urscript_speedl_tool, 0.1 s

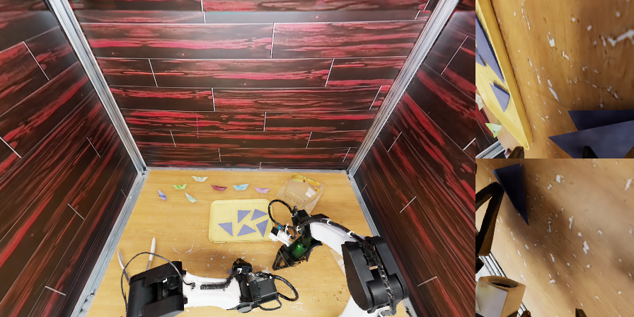R 138 829 259, -65 69 -31, 62 72 32, 29. L -3 846 267, -8 66 74, -12 74 -67, 35. Camera 888, -1 71 70, 100 1 0

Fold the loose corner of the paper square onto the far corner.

speedl(in_tool([-0.087, 0.053, -0.086, -0.02, 0.12, 0.11]), a=5) # right
rq_move(151) # right
speedl(in_tool([0.013, -0.007, 0.003, 0.02, 0.03, -0.01]), a=5) # left
rq_move(154) # left
